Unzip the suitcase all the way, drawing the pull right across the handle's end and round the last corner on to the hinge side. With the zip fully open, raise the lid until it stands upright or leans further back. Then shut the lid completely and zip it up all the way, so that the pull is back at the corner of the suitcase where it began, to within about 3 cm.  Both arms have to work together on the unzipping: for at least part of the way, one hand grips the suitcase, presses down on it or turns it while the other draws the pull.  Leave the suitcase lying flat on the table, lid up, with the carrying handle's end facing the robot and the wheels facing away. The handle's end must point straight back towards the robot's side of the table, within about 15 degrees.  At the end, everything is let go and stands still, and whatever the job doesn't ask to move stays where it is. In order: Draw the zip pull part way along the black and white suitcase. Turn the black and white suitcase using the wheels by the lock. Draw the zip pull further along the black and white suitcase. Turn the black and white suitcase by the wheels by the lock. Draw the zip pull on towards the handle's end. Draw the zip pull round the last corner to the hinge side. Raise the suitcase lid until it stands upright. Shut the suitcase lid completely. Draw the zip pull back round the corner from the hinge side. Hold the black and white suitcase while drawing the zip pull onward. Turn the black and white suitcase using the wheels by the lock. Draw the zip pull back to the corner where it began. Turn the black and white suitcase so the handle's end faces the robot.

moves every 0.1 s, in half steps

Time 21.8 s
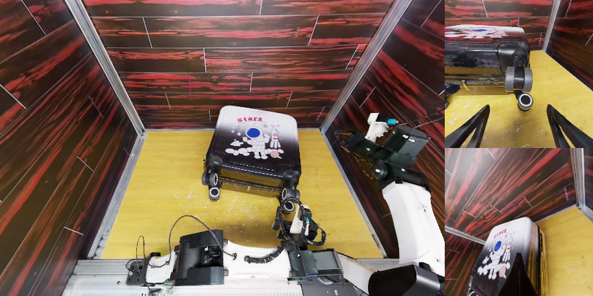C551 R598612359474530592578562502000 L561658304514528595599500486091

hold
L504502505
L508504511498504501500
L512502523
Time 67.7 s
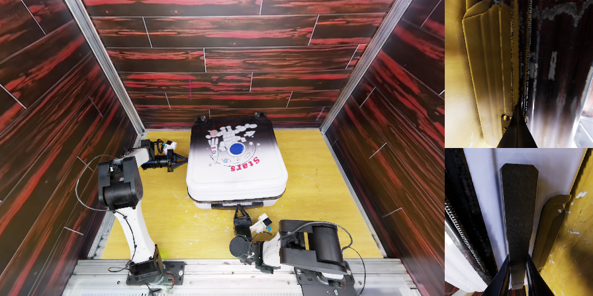C551 R514680317488514598503599487024 L457670366593529525528404505000

L511506393496502498500
L510506399493498498500
L510508399490496500500
L510508406490494500500
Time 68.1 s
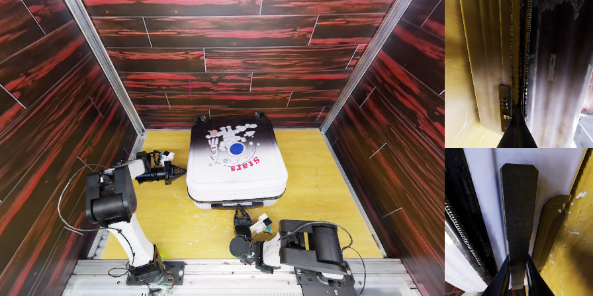C551 R514680317488514598503599487024 L457669350592529527528404506000

L510510411491492501500
L509512414490488503500
L509514417487486502500
L511514423485482503500
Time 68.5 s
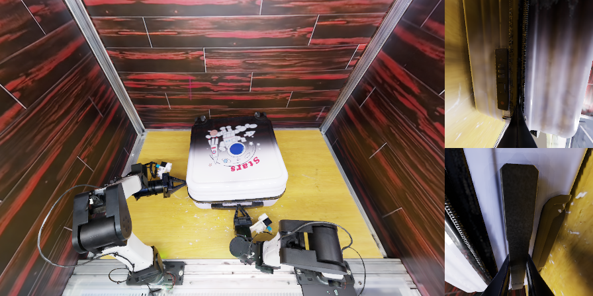C551 R514680317488514598503599487024 L459669336590530532529405508000

L510514429485482503500
L511514440485480503500
L511514450484478502500
L510516463483478500500
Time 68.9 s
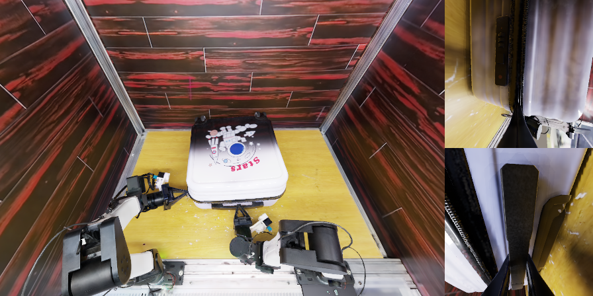C551 R515680317488513598503599487024 L461668325586532541530405512000

L507516475484476502500
L505516486484474502500
L505516489482472503500
L504518492482470503500
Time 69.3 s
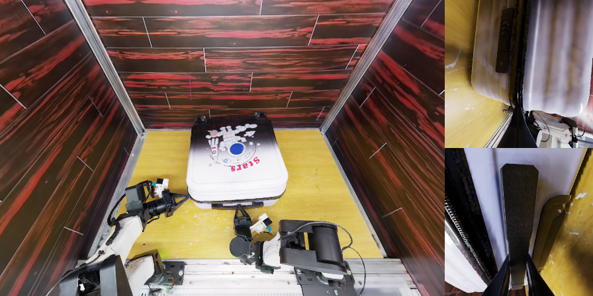C551 R515680317488513598503599487024 L463668321580534549530406517000

L502520496482466503500
L502522496481462501500
L499524496481458501500
L498526497480458503500
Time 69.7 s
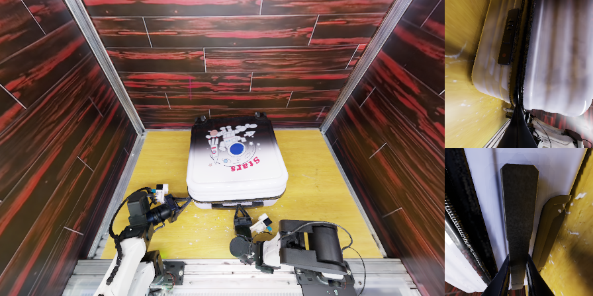C551 R515680317488513598504599487024 L465668318572536559528407523000

L496528498478456501500
L493528500480458503500
L492530499480458503500
L490528503481460504500
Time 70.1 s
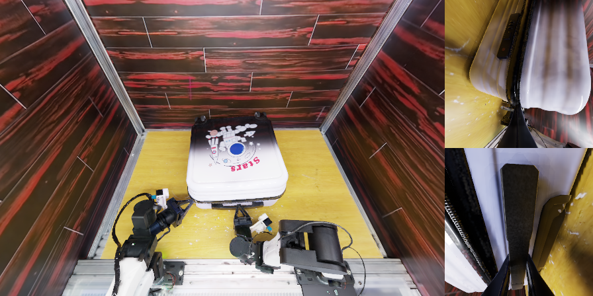C551 R515680317488514598504599487024 L468667316563537568525407526000

L488528504482460503500
L486528505482460503500
L485526506485460503500
L484522509488462504500
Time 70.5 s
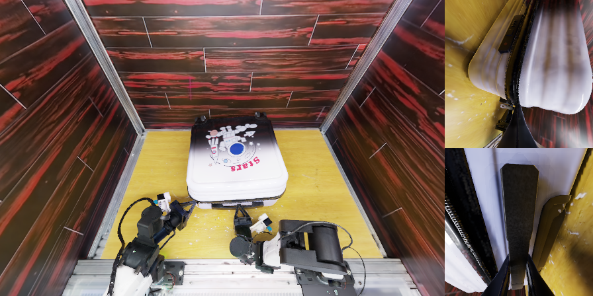C551 R515680317488514598504599487024 L470666314557538573522407531000

L484518512491460504500
L484514512492462503500
L485510513495462504500
L482506516497460502500
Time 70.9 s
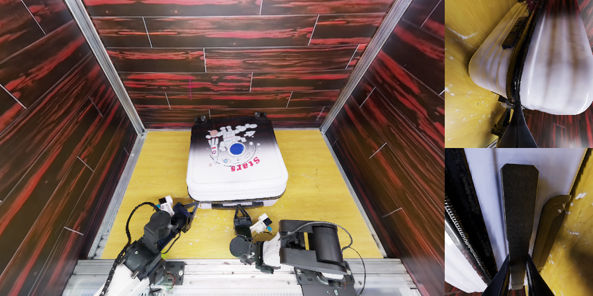C551 R515680317488514598504599487024 L473667313550539577518408535000

L485502516498460501500
L487498517500458500500
L488488521504458499500
L492482523508456497500
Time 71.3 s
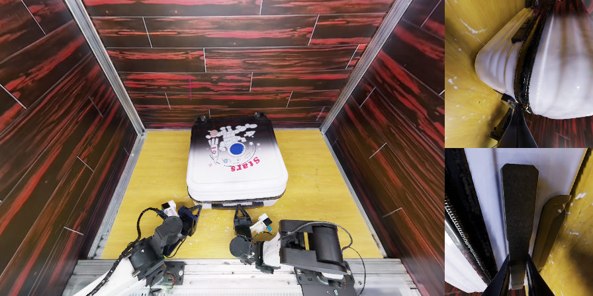C551 R515680317488514598504599487024 L476670312542543580516410540000

L494474526509454496500
L497470527511456495500
L500466527512460493500
L492470523514464499500
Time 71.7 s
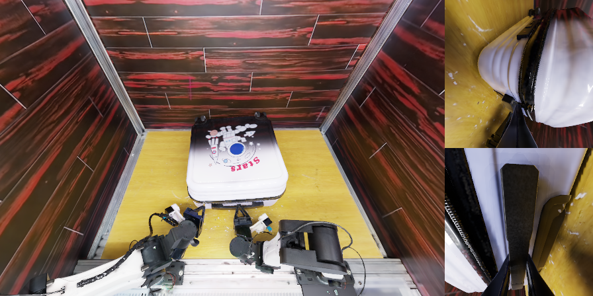C551 R515680317488514598504599487024 L479671311533545583513411543000

L487474519512470506500
R497502500500500500528 L474474509515474521500
R499502498500500500528 L467474499518478534500
R500500493500498503523 L473468487513490548500
